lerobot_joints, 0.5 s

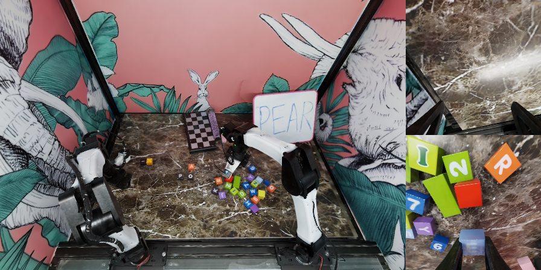R joints 32 124 102 -68 1 -115, 354 -82 57, 0 -1 -100, 54 84 -1, 29. L joints 29 88 64 -62 3 47, 248 424 100, 8 -3 -100, -34 -94 0, 92. Camera -123 87 863, 64 -2 -77, -1 -100 2
{"right_j1.pos": 32.4, "right_j2.pos": 124.3, "right_j3.pos": 102.0, "right_j4.pos": -68.2, "right_j5.pos": 0.9, "right_j6.pos": -115.3, "right_grip.pos": 31, "left_j1.pos": 28.6, "left_j2.pos": 88.4, "left_j3.pos": 64.3, "left_j4.pos": -62.0, "left_j5.pos": 3.1, "left_j6.pos": 47.1, "left_grip.pos": 99}

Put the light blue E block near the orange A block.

{"right_j1.pos": 34.4, "right_j2.pos": 127.6, "right_j3.pos": 114.8, "right_j4.pos": -77.6, "right_j5.pos": 0.4, "right_j6.pos": -78.9, "right_grip.pos": 19, "left_j1.pos": 28.6, "left_j2.pos": 88.4, "left_j3.pos": 64.3, "left_j4.pos": -62.0, "left_j5.pos": 3.1, "left_j6.pos": 47.1, "left_grip.pos": 100}
